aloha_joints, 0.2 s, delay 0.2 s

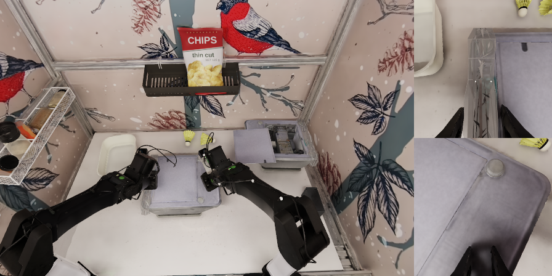R joints 31 90 64 -30 1 0, 350 -102 131, 48 28 -83, 50 -87 0, 20. L joints -33 88 61 -28 -19 -26, 359 140 138, 64 0 -77, -1 -100 0, 41. Camera -125 -85 900, 67 -1 -74, -3 -100 -1
[-0.568, 1.529, 1.064, -0.488, -0.334, -0.453, 0.45, 0.549, 1.566, 1.125, -0.528, 0.010, -0.001, 0.23]

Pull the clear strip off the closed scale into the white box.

[-0.568, 1.526, 1.061, -0.485, -0.341, -0.455, 0.00, 0.550, 1.607, 1.111, -0.573, 0.008, 0.001, 0.22]
